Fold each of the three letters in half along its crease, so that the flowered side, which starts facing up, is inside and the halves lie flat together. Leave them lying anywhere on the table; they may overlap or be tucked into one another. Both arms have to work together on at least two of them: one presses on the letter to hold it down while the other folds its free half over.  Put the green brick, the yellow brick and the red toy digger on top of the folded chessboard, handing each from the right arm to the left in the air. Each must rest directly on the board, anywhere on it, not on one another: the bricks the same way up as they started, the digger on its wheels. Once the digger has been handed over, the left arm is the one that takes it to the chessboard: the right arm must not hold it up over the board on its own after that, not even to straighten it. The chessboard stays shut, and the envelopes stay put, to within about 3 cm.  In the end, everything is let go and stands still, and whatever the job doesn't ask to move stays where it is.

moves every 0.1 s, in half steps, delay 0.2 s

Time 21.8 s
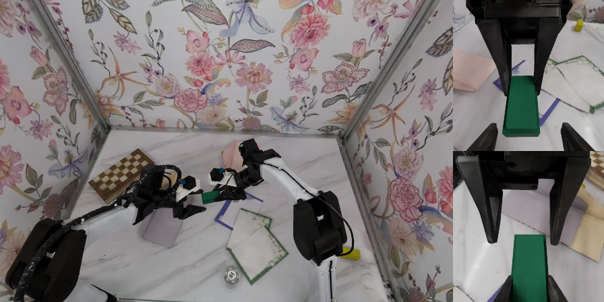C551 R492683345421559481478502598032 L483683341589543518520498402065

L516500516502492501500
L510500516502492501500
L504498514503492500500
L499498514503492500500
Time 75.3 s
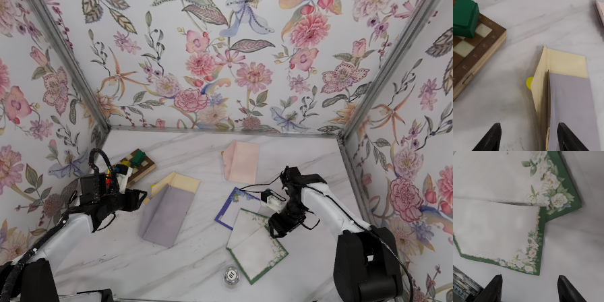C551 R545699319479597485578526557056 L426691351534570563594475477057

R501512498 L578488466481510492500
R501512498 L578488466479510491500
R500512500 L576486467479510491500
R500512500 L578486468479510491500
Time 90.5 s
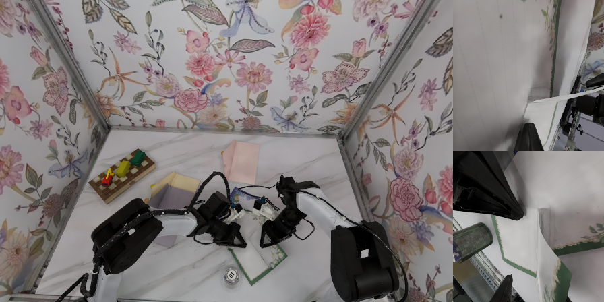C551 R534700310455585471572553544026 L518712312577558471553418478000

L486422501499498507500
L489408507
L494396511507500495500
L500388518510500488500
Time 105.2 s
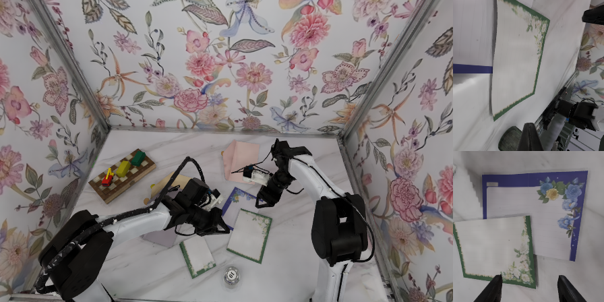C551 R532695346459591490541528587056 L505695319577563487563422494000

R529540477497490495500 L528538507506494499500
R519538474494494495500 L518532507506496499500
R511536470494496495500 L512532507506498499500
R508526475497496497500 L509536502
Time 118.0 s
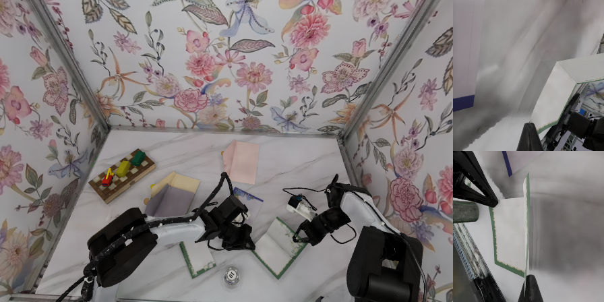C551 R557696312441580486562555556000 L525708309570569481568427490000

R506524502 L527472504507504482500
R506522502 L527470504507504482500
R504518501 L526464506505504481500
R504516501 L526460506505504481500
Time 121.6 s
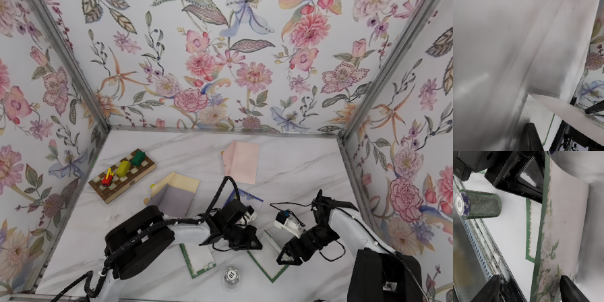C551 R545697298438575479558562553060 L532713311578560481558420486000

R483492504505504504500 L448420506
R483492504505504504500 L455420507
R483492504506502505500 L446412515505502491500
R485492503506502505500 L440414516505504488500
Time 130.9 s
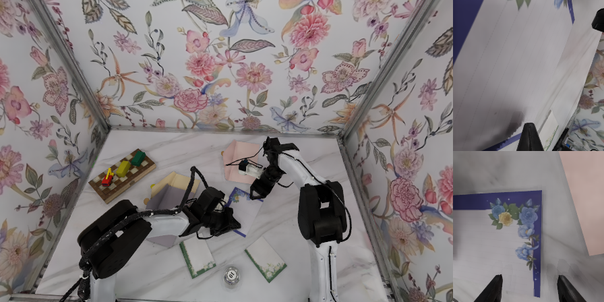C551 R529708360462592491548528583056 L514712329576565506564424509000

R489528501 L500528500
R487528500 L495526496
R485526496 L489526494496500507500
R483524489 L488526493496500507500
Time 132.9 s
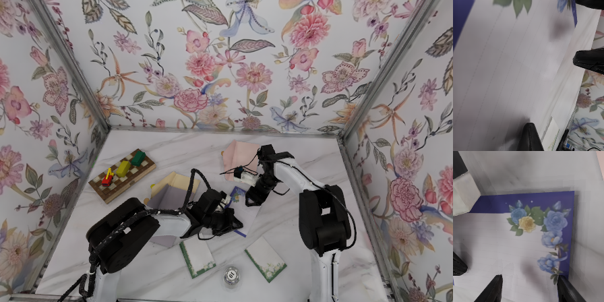C551 R525708354463593494548525584055 L516713331580560508559420505000

R498478506 L489522494496498507500
R505480525 L489522491495498509500
R514484543496500505500 L489524491495498509500
R520504548492500506500 L488522493495498509500
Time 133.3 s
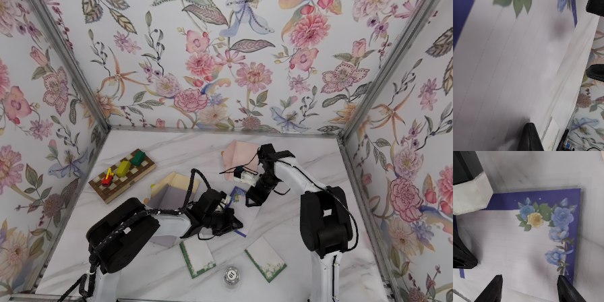C551 R525704353463593493548525584055 L516713331580560508559420505000

R523536532483498504500 L489522494496498507500
R520554514481496505500 L489522494496498507500
R505558497483496504500 L489522494496498507500
R495556491488496505500 L489522491495498509500
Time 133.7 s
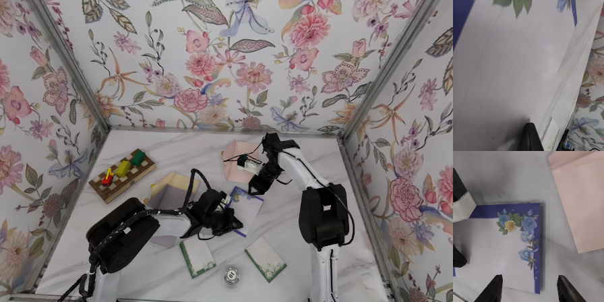C551 R528702362462592496550524583055 L516713331580560508559420505000

R489552488491496505500 L489522491495498509500
R489556485491496505500 L488522493495498509500
R486550483493496505500 L489522494496498507500
R484542482493496505500 L489522494496498507500
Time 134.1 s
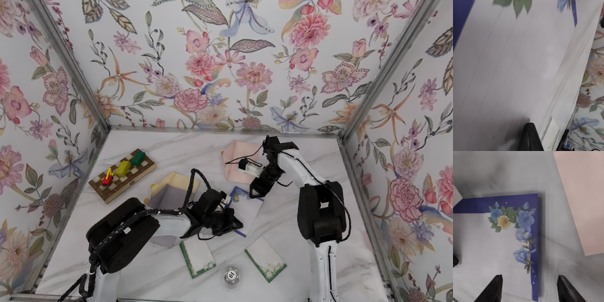C551 R529706361462592493549527583055 L516713331580560508559420505000

R479530478495498506500 L489522494496498507500
R474516478498498506500 L489522494496498507500
R471508476498498506500 L488522493495498509500
R468506473496498505500 L488522493495498509500
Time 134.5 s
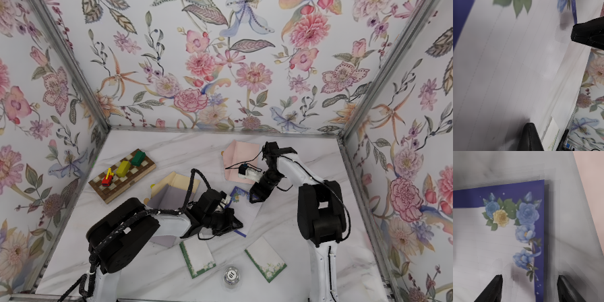C551 R529711358462592491549529582055 L516713331580560508559420505000

R472502474496498505500 L488522493495498509500
R476498475496500505500 L489522494496498507500
R478490477496500505500 L489522494496498507500
R476484472493500505500 L489522494496498507500
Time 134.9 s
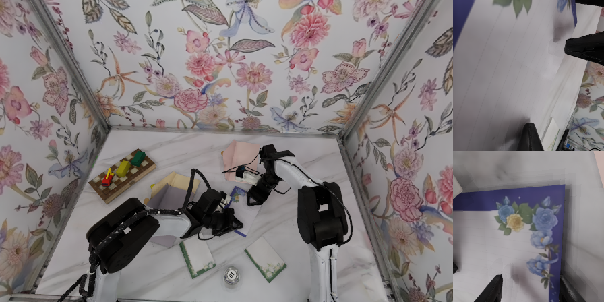C551 R526711356462592492548527583055 L516713331580560508559420505000

R474474468492498504500 L489520494496498507500
R472470464491498505500 L489522494496498507500
R472468461486498507500 L489520494496498507500
R472470459482498509500 L491520492496498507500
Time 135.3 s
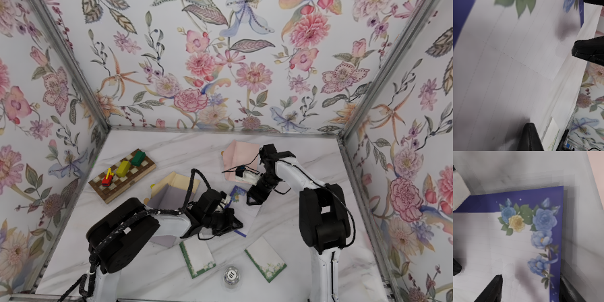C551 R526708355462592495549525583055 L516713331580560508559420505000

R473478460480498509500 L489520494496498507500
R472478459475498511500 L489520494496498507500
R473478457474498512500 L489520494496498507500
R474480463476498514500 L489520494496498507500
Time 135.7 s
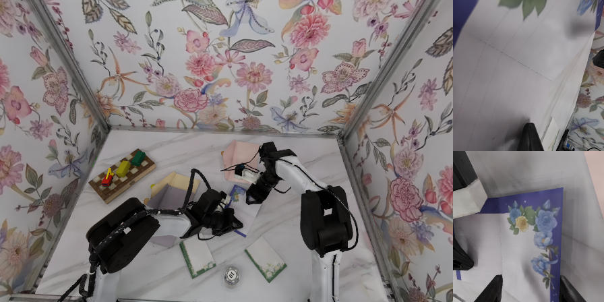C551 R525705354461592494549526583055 L516713331580559508559420505000

R480484481474496515500 L489520494496498507500
R484488492470494517500 L489520494496498507500
R487498497463490519500 L489520494496498507500
R495512491458488520500 L489520494496498507500
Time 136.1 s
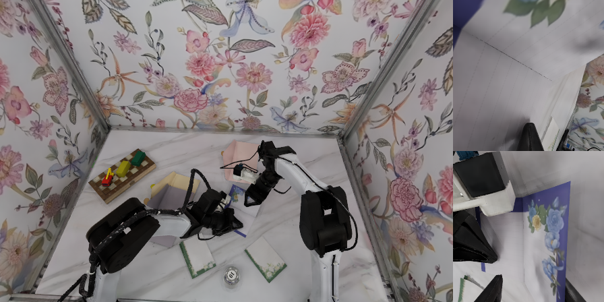C551 R523701350458590487547534581055 L516713331580559508559420505000

R501516480462492515500 L489520494496498507500
R500512474473494511500 L489520494496498507500
R496506473480496509500 L489520494496498507500
R493504484486496507500 L489520494496498507500
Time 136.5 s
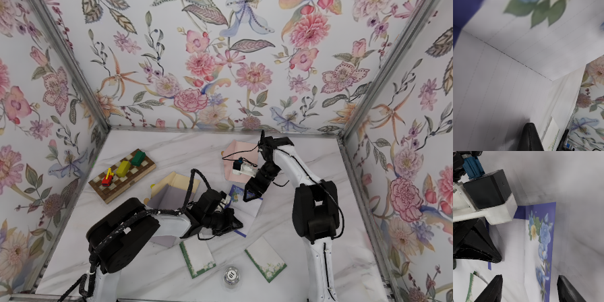C551 R522700353452584474541547578055 L516713331580559508559420505000

R493506489489498507500 L489520494496498507500
R494508492491498505500 L489520494496498507500
R495512493491498505500 L489520494495498509500
R497512495493500502500 L489520494495498509500
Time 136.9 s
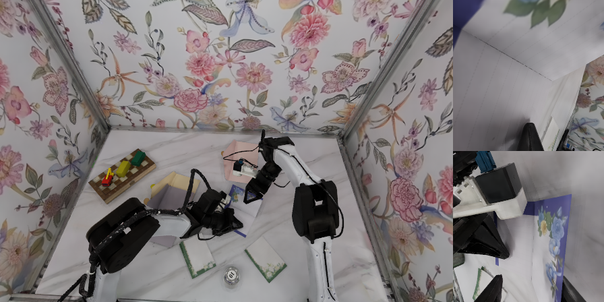C551 R522699351451582471539551577055 L516713331580559508559420505000

R500508497 L489520494495498509500
L489520494495498509500
L489520494495498509500
L489520494495498509500
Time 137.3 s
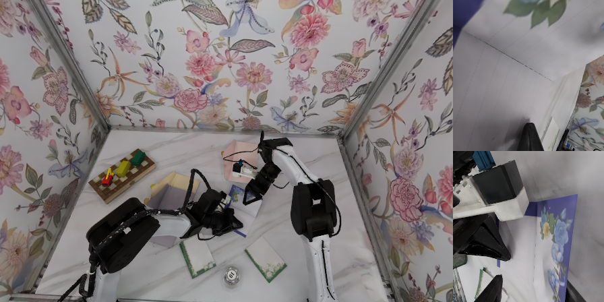C551 R521700350450580467538554575055 L516713331580559508559420505000

L489520494495498509500
R501500498500500500460 L489492494495498509500
R501500498500500500460 L489462494495498509500
R501500498500500500465 L488438493495498509500
R501500498500500500485 L488416493496500505500
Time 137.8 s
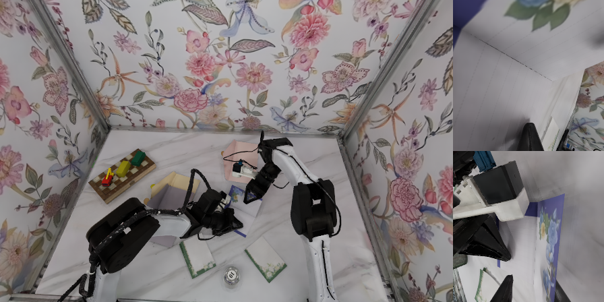C551 R521700350450580467538554575026 L516713331580560508560420505000

L493402496
R499498494 L499392507506502492500
R500496497 L507376516511502486500
L515362523515502479500
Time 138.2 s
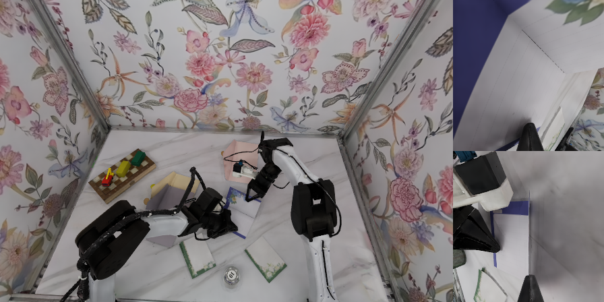C551 R521701350450580468538554575001 L511712327572569504569428513000

R499480502509500502500 L518362528518500476500
R497464503517500504500 L516370531519500474500
R499442504529500506500 L512386536519496474500
R500416513542502509500 L513396541520494475500
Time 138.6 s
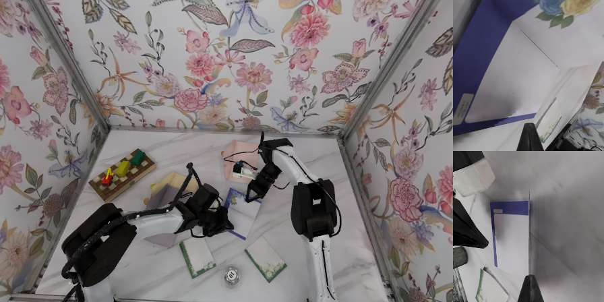C551 R521701349450580466538555574001 L507707327570572503571431515000

R510426513533512507500 L513402544520492475500
R521448509522524505500 L510408545519490477500
R532482503502536501500 L508410543518488476500
R539504496490544500500 L506412544518488476500
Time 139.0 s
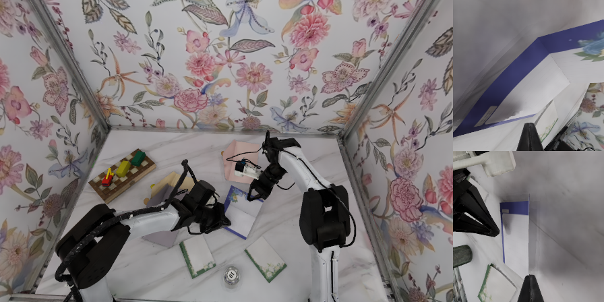C551 R522692347447582477538547580001 L505705330569572507570431517000

R538506498487544500500 L508418540519488474500
R535504498490544500500 L514424543519490474500
R523502506497534500500 L523436538520492472500
R511504512502526501500 L532444537522496474500
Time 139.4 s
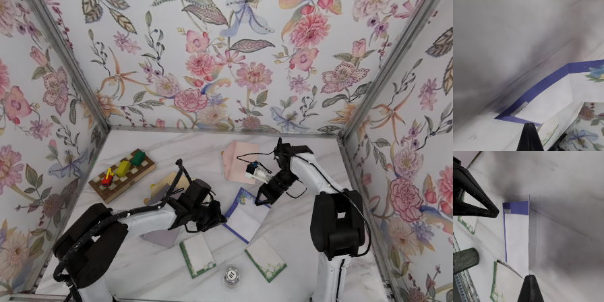C551 R529694343444581480553553566001 L501706333567573511570432522000

R503506518504516501500 L536454532519498474500
R500506518507512501500 L537456531518500476500
R500506518508508499500 L535458526518502476500
R502508517508508499500 L535452526518502476500
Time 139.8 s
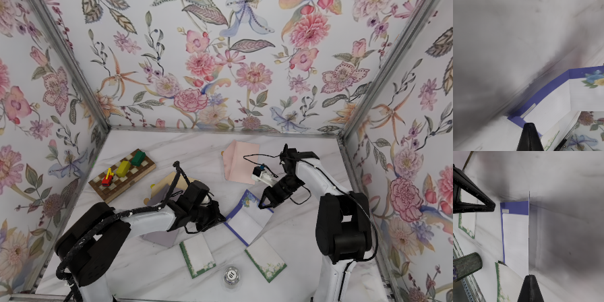C551 R532696341443580482560556557001 L501708334568572514568431523000

R500508518508506499500 L538448526518502476500
R500508518508504499500 L538448526518502476500
R500510518510504500500 L536448525518502476500
R502512517508504499500 L536450522516502477500
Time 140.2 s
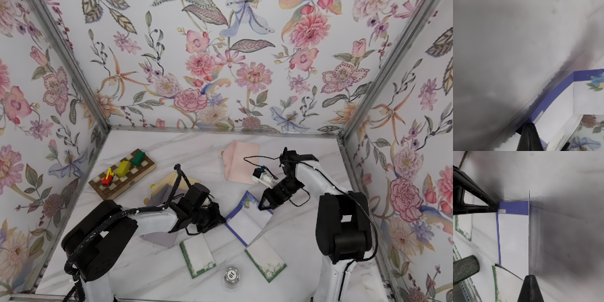C551 R532699341442580483561556556001 L501712335568572515568431523000

R500510516507504501500 L535450521515502479500
R500504516507504501500 L533448520514502480500
R500500516506504499500 L530448517511502480500
R499500514506504499500 L531448515511502480500
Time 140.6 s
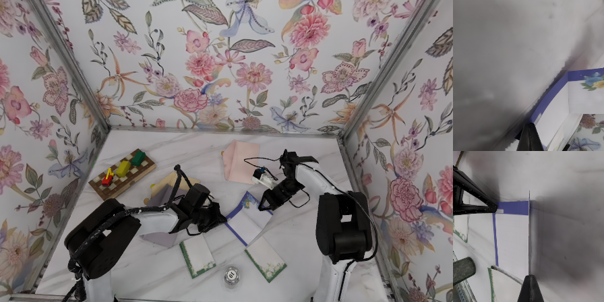C551 R532700341442580484561555556001 L502713336569570516567429522000

R499498514506502499500 L531448515511502480500
R499498514506502499500 L530448514511502480500
R500498513 L527450514511502483500
R498498512 L524454512510504485500
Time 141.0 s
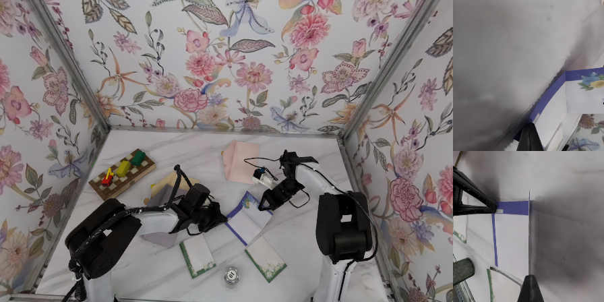C551 R532701342442580485562555556001 L502712336570569517566428522000

R498498509 L519460508509504486500
R499496507 L515464507508502491500
R499496504 L512468507506502492500
R500496503 L508474506505500497500
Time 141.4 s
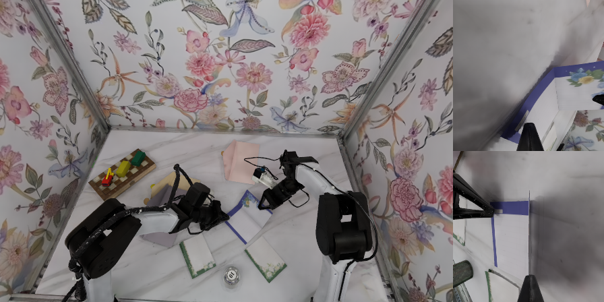C551 R532701343442580486562554556001 L504710337573566518563425520000

L506482505
L503492503
hold
L498506499
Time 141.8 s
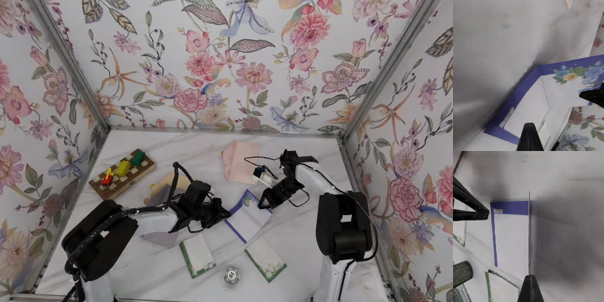C551 R532700343442580487562554557001 L505706338575563520560422518000

L498506499
L497506500
L497506500
L497504500
L497504500
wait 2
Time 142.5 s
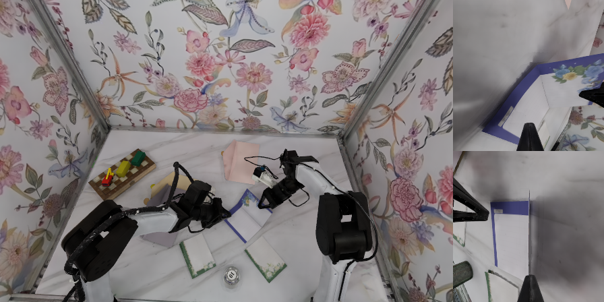C551 R532700343442580487562554557001 L505706338575563520561423518000

hold
hold
R500502500500500500540 L503522500
R500502500500500500540 L506542499
R498500499500500500540 L510562498
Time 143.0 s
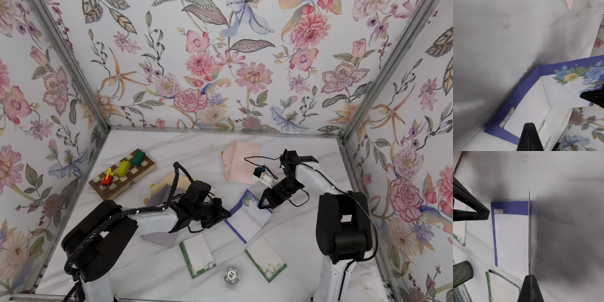C551 R532700343442580487562554557008 L505706338575564520561423518000

R495498496500500500521 L508582496
R486490486497500503513 L502568494
R477482478495500506500 L497544495
R467476468494502508500 L494530492
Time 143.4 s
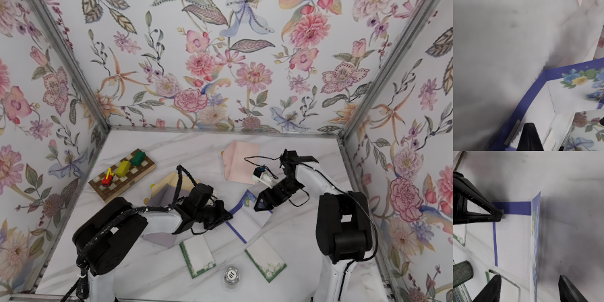C551 R532700343442580487562554557059 L508712339575563520561422517000

R458472460491502511500 L490532490
R456472456490502512500 L489534488495500503500
R456474459489504514500 L489536488495500503500
R456484456488504511500 L490532490495500503500
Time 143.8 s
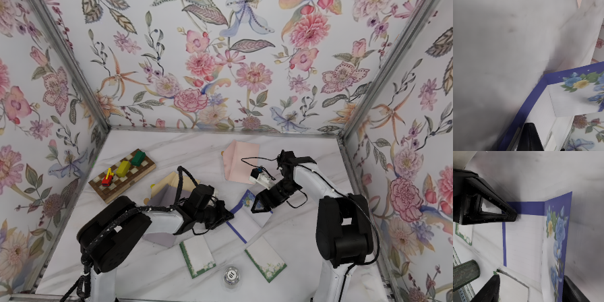C551 R529698340441580486561555557060 L508712339576562521560421515000

R456488456488504511500 L490528490493500505500
R455494460492504509500 L489528488492500506500
R457498467495504509500 L487528487491500508500
R464502475498504509500 L486498489491500508500
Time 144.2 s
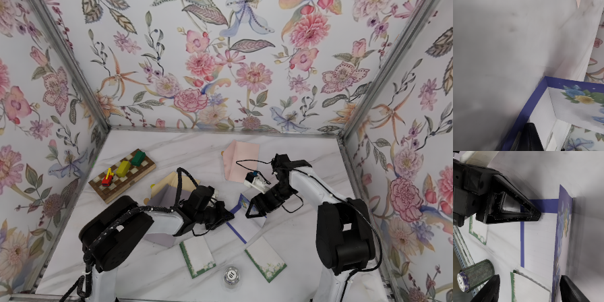C551 R523696334439577482559559554060 L509713339577560522558420514000

R468502482499504507500 L486468489491500508500
R478500489499504507500 L489460488492500506500
R482498493499504507500 L471440484493500505500
R485498493499504507500 L459422487
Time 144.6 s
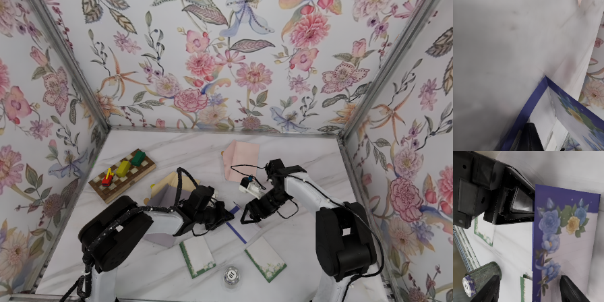C551 R519697330439577481559561553060 L508713338576562520559421516000

R486498491499504507500 L465420492
R485498490499502507500 L456410500509502492500
R483498489501502506500 L450408501512504489500
R485498490501502506500 L453416497512504489500
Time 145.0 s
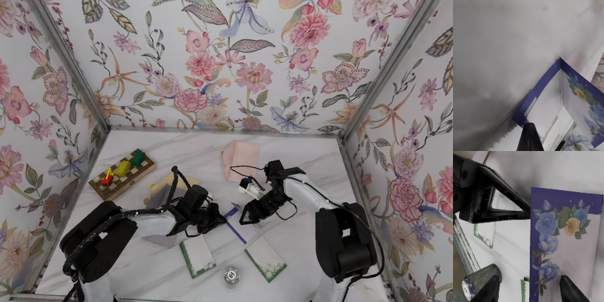C551 R518698329438577481560561553060 L501710334572568517564427523000

R483502486498502506500 L459416500515506489500
R482506488498502506500 L469418500516508487500
R477520484498502506500 L482430503515506489500
R474528478498502506500 L495438506516506487500
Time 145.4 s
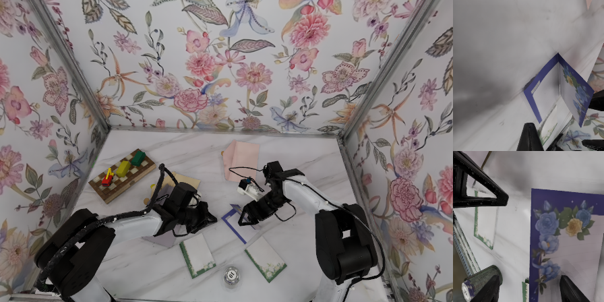C551 R517698329438577482560561553060 L492705332571568517564427524000

R477522484501502506500 L508444509516506487500
R479520491502502507500 L510446510516506487500
R481518498502502507500 L511442515516504487500
R484520497502502507500 L510442516516504487500
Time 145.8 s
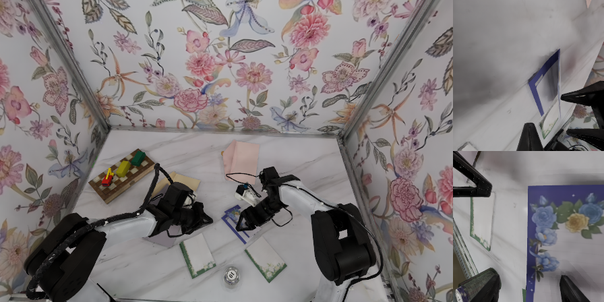C551 R515702326439577480560561552060 L489703331571569516565428524000

R485520496501502506500 L510448516516504487500
R488524493498502506500 L509462515512502492500
R489522494498502506500 L508476512508502494500
R489524494496502505500 L507486511505500497500
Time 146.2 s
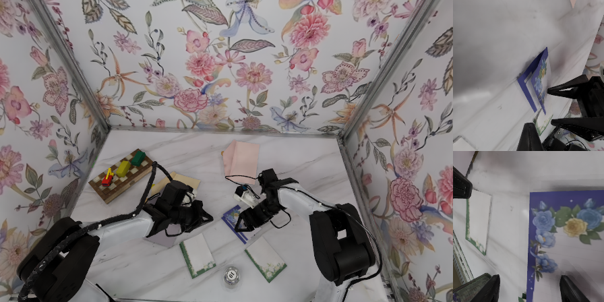C551 R514705326438577482559560553060 L490699332574565517562424520000

R491526492496502505500 L507486511
R491528492495502503500 L505490509
R492526491493500505500 L503494505
R492522491492500504500
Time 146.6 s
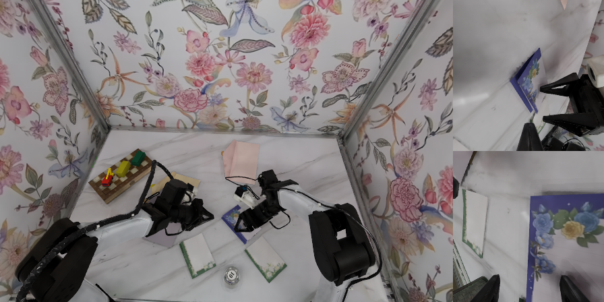C551 R514706326438577484559560554060 L490697332575564518561423518000

R492520491492500504500
R492516491495500503500
R492516491495500503500
R492516491495500503500
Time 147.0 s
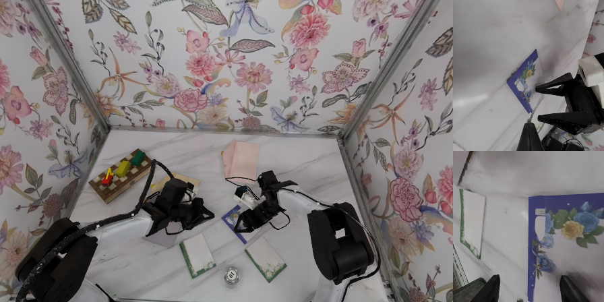C551 R514707326438577484559560554060 L491696333575563519561422517000

R493516489493500502500
R496516489493500502500
R499516489493500499500
R500516490
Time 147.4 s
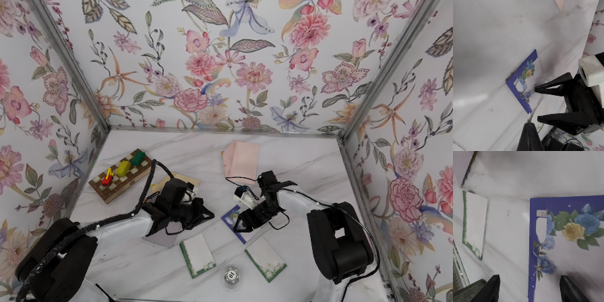C551 R513707327436575484558561554060 L491696333575563519561422517000

R503518490495500496500
R503518490495500496500
R503518490497500495500
R506518489495500493500
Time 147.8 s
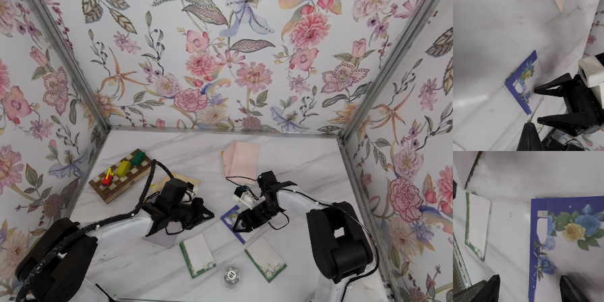C551 R513707327435574484557562553060 L491696333575563519561423517000

R506518489495500493500
R506518489495500493500
R506488489495500493485 L491482492500500500540
R506458489495500493485 L484466484500500500540
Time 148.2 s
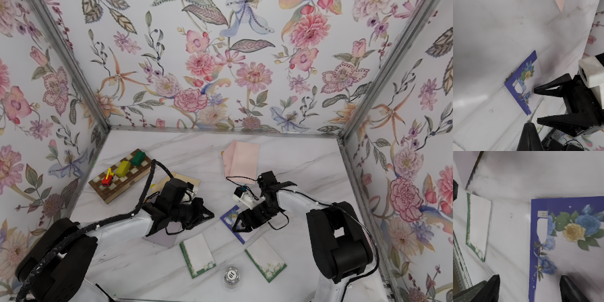C551 R512707327434573484557563553060 L491696333575563519561423518000

R509426489498500493492 L473458473500502500531
R513398497 L464466465496502502506
R523388488508500499500 L457484462493502505500
R532394474510500500500 L458502457489502507500
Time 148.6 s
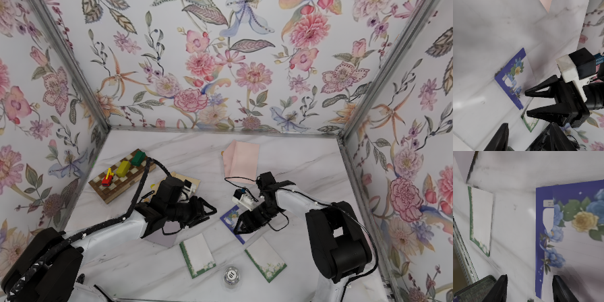C551 R512705324436574479558565550046 L489688332576561522559420515044

R538414464507500498500 L462514455488504508500
R539434465507500498500 L466520459486504507500
R538450467 L471520466489504507500
R534458471 L476522470491504505500
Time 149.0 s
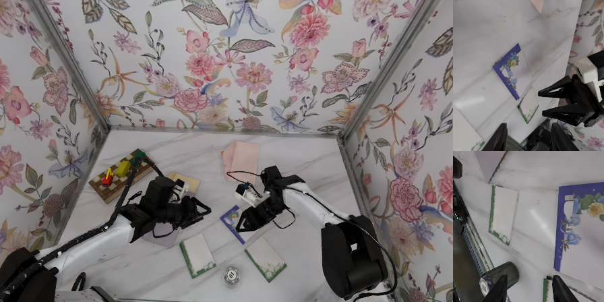C551 R514693321436574480557564552046 L485683328576560523558420515045

R531460479507500498500 L479520472491504505500
R527462483507500498500 L481522476491504505500
R526464485508500499500 L482522478491504505500
R524466486508500499500 L482522478492504504500
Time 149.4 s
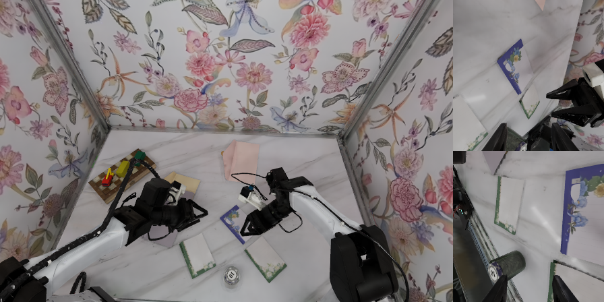C551 R517690316436574479558564550046 L483681326576561523559421515045

R524466486508500499500 L482520478492504504500
R523464488508500499500 L484518479492504504500
R520468491508500499500 L487520481492504504500
R518472494510500498500 L488522483492504504500
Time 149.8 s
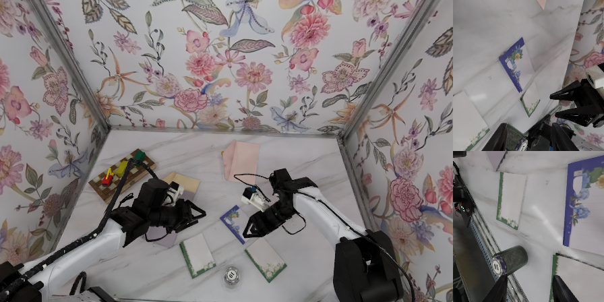C551 R519688314436574479558565550046 L481681325576561522559421516045

R514476496510498498500 L490524484492504504500
R514476499511500499500 L490522487493504502500
R514476499511500499500 L490522487493504502500
R514476499511500499500 L490522487493504502500
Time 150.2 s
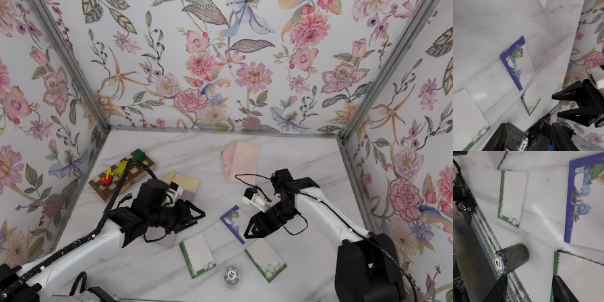C551 R520687314436574479558565550046 L481681324576562522559421516045

R511478499508500499500 L493520486495504503500
R507488501 L498514490
R504496501 L498508496
R502500504 L500504497
